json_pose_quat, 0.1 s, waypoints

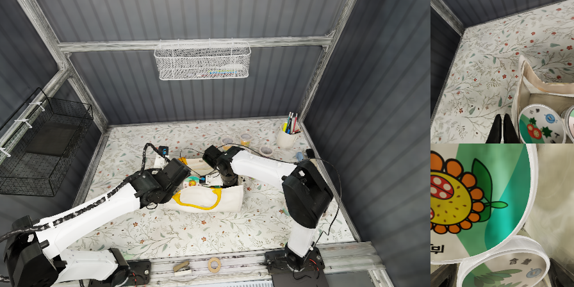R 277 -104 86, 19 -11 -97, 98 -8 20, 91. L 286 169 203, 76 30 -58, 9 -93 -35, 5. Camera -115 -22 825, 64 -4 -76, -7 -100 -1
{"right": {"position": [0.277, -0.104, 0.086], "rotation": [0.106, 0.735, 0.668, 0.036], "gripper": 0.091}, "left": {"position": [0.286, 0.169, 0.203], "rotation": [0.183, -0.889, 0.035, -0.418], "gripper": 0.005}}

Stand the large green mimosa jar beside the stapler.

{"right": {"position": [0.282, -0.102, 0.078], "rotation": [0.114, 0.732, 0.670, 0.048], "gripper": 0.092}, "left": {"rotation": [0.185, -0.889, 0.036, -0.417], "gripper": 0.000}}
